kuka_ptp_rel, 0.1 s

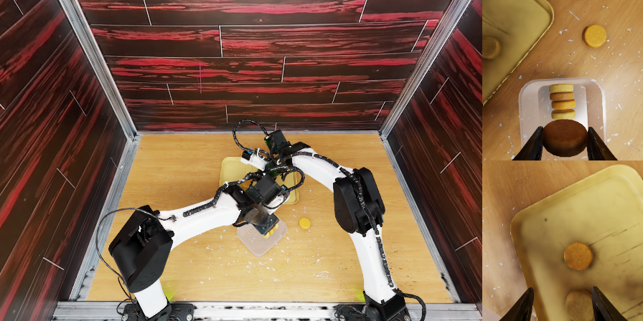R joints 28 132 108 -40 -25 -28, 435 17 72, 11 56 -82, 90 -41 -15, 57. L joints -51 99 71 -37 1 0, 256 -13 110, 25 -34 -91, -78 -63 2, 41. Camera -116 57 885, 62 1 -78, 1 -100 -1

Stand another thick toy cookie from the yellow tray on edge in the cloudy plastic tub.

R: PTP_REL {A1 0.02, A2 0.61, A3 0.32, A4 0.14, A5 0.14, A6 -0.44}
R: GRIP(58.4)
L: PTP_REL {A1 -0.04, A2 0.78, A3 1.00, A4 -0.96, A5 -0.03, A6 -0.22}
L: GRIP(33.9)
